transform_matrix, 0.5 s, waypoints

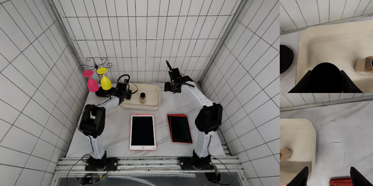R 482 -189 201, 51 -1 -86, -10 -99 -5, 71. L 509 157 134, 74 -18 -64, -24 -97 -1, 47. Camera -119 51 892, 63 0 -77, -1 -100 -1
right matrix: 0.853 -0.099 0.512 0.482 -0.108 -0.994 -0.012 -0.189 0.511 -0.045 -0.859 0.201; gripper: 0.071
left matrix: 0.624 -0.237 0.744 0.509 -0.160 -0.971 -0.176 0.157 0.765 -0.009 -0.644 0.134; gripper: 0.047

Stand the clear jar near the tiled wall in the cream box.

right matrix: 0.853 -0.099 0.513 0.481 -0.108 -0.994 -0.012 -0.189 0.511 -0.045 -0.859 0.201
left matrix: 0.568 -0.291 0.770 0.527 -0.175 -0.957 -0.232 0.138 0.804 -0.003 -0.595 0.100; gripper: 0.001
